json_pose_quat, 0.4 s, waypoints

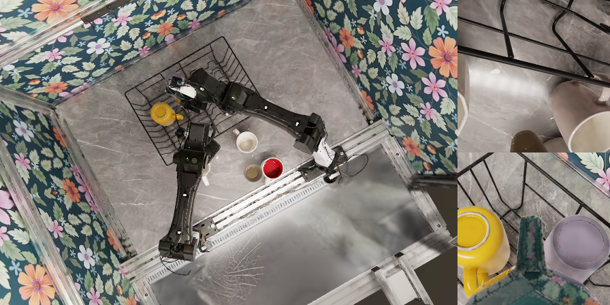R 472 50 223, 52 53 -67, 73 -68 3, 79. L 264 71 192, 7 -26 -96, 37 -89 26, 41. Camera 170 44 1216, 5 -2 -100, -48 -87 0
{"right": {"position": [0.472, 0.050, 0.223], "rotation": [0.147, -0.837, -0.369, -0.377], "gripper": 0.079}, "left": {"position": [0.264, 0.071, 0.192], "rotation": [0.134, 0.972, 0.192, 0.011], "gripper": 0.041}}

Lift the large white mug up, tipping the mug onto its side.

{"right": {"position": [0.467, 0.055, 0.220], "rotation": [0.147, -0.839, -0.374, -0.367], "gripper": 0.038}, "left": {"position": [0.242, 0.097, 0.189], "rotation": [0.025, 0.988, 0.150, -0.001]}}
